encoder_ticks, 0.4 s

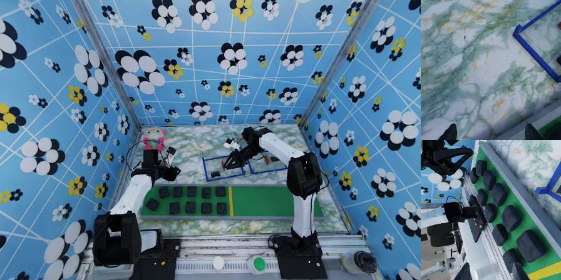R joints 23 119 99 -72 -62 -10, 313 -17 172, -34 81 -48, 30 -39 -87, 38. L joints 3 74 46 -26 22 21, 328 252 127, 54 -35 -76, -47 -88 7, 63. Camera -112 64 893, 63 0 -77, -1 -100 -1
2308,3406,3176,1232,1348,1939,38,2077,2888,2570,1752,2302,2289,63

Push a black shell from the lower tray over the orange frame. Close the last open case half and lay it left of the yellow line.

2308,3406,3176,1232,1348,1939,38,2067,2892,2591,1797,2265,2265,63
